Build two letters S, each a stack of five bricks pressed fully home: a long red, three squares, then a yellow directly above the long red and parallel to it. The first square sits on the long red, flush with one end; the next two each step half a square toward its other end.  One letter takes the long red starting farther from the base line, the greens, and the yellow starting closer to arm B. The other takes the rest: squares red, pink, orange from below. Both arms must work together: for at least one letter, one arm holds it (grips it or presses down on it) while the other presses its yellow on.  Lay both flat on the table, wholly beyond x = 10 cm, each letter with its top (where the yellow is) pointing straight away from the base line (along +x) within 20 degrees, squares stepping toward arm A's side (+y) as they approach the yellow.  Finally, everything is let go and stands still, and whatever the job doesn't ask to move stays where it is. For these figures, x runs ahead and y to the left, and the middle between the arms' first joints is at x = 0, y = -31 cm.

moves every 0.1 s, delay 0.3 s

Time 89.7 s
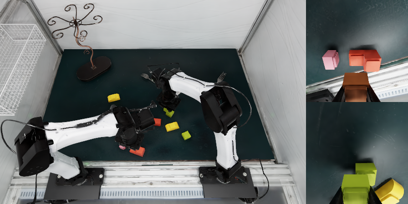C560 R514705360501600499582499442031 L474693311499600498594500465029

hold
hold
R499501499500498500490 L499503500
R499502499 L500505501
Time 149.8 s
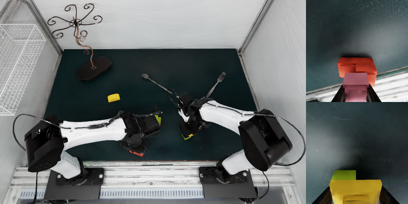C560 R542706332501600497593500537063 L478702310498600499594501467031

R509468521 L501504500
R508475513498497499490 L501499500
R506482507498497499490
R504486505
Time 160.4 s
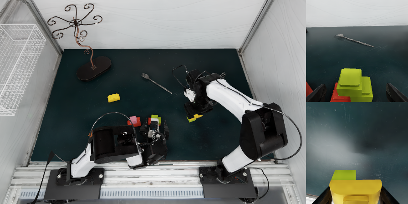C560 R545693345500600499593500536063 L500702345509514599600500490088

L499509502
L499509502
L498509502
L498508502
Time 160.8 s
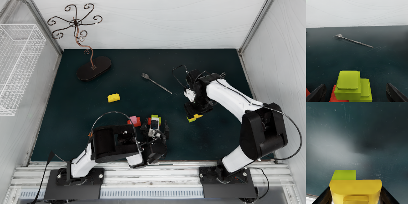C560 R545693345500600499593500536063 L500702345510514598599500490088

L499505501
hold
hold
hold
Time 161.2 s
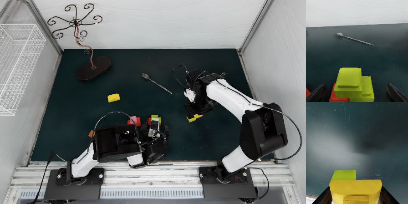C560 R545693345500600499593500536063 L500705346510515598599502490088

hold
R489498500500503500490 L500500500500500500477
R478496500500506500490 L500500501500500500477
R457492502500512500490 L500500500500500500475
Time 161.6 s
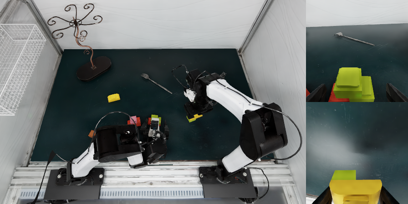C560 R545693345500600499594500535063 L500705346510514598599502490083

R439488504500517500490 L500500500500500500487
R427485506501523500490 L499500500500500500487
R425484503501528500490 L500500501500500500494
R430486501500530500490 L500500500500500500493
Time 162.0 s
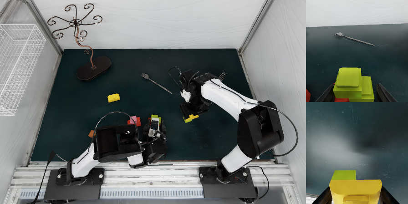C560 R531691346501600499596500528063 L500704346510514598599502490053

R436486500499530499490 L499501500500500500495
R449492499499526499490 L499500500500500500494
R458496497498522499490 L499501500500500500494
R477504494498516498490 L499501499500500500495
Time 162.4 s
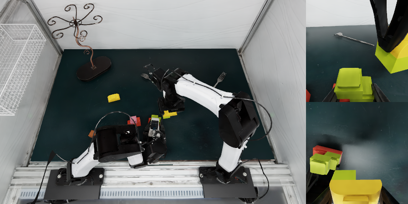C560 R510688348500600500600500509063 L500704346510514598599501490047

R487509494498511498490 L499501500500500500505
R495508495499506499490 L499500500
R497505497500503499490 L499500499
R497504498 L499500499
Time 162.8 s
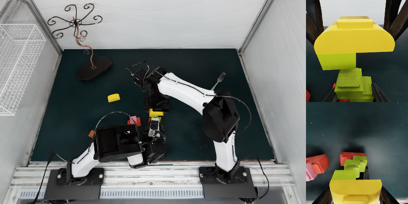C560 R499688347500600499600500492063 L500704346510514599599501490046

R496503498 L499501500
R496502498 L499501500
R497502498
R497502499
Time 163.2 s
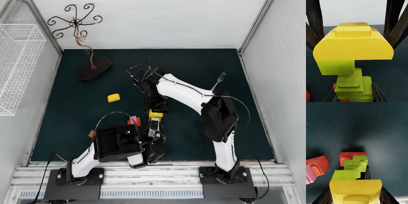C560 R499689347501600499599499489063 L500704346510514599599501490046

R499502500
R500502501
hold
hold
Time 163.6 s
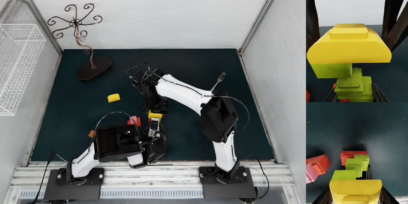C560 R499689346501600499599499489063 L500704346510514599599501490046

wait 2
R498502499500501500490
R496504497
R496505497
R498506497
R500505498
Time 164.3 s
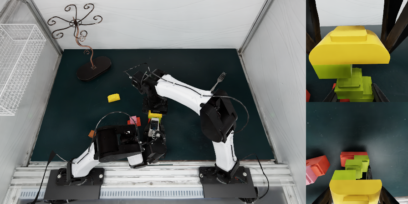C560 R498690346501600499599499489063 L500704346510514599599501490046

R501504499
hold
hold
hold
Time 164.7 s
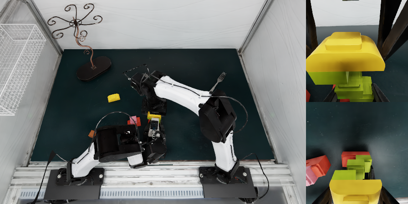C560 R497691346501600500599499489063 L500704346510514599599501490046

hold
hold
hold
R500501500499501500490
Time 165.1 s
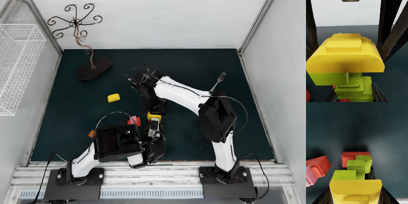C560 R498692346501600499599499488063 L500704346510514599599501490046

R500502500
R500503500
R500502500
R500502500
R500502500
R500502500
R500502500
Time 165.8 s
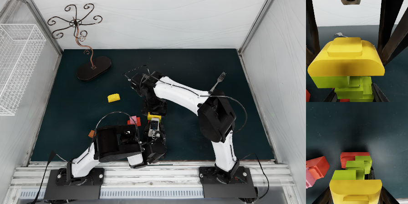C560 R498693346502600499599498488063 L500704346510514599599501490046

R499502500
R499503500
R499503500
R499503500
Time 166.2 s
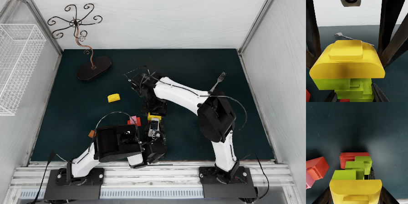C560 R498693346502600499599498488063 L500704346510514599599500490046

R500503500
R500503500
R500503499
R500503499
R500503499
R501503499
R501503499
R501503499
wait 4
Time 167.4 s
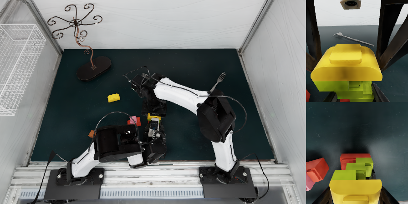C560 R498694346501600499599499488063 L500704346510514599599500490046

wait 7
R500500499
R500508499
R500515499
R500515500
R501515499
R502508499
R502500499
hold
hold
